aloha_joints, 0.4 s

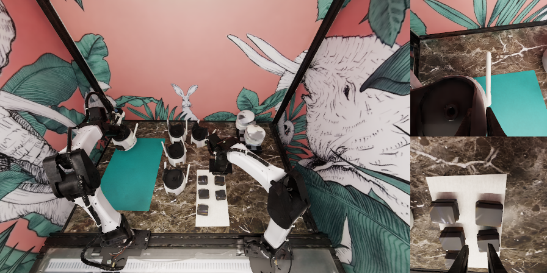R joints 38 104 86 -67 -2 35, 277 -84 111, 4 7 -100, 3 -100 -7, 23. L joints 22 110 91 -34 16 21, 484 443 156, 64 -6 -76, -8 -100 0, 16. Camera -56 -34 795, 64 3 -77, 6 -100 1
[0.381, 1.912, 1.584, -0.593, 0.279, 0.362, 0.17, 0.659, 1.813, 1.500, -1.172, -0.032, 0.611, 0.24]

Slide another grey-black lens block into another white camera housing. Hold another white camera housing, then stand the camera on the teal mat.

[0.379, 1.927, 1.523, -0.546, 0.279, 0.367, 0.00, 0.660, 1.851, 1.479, -1.200, -0.008, 0.603, 0.24]
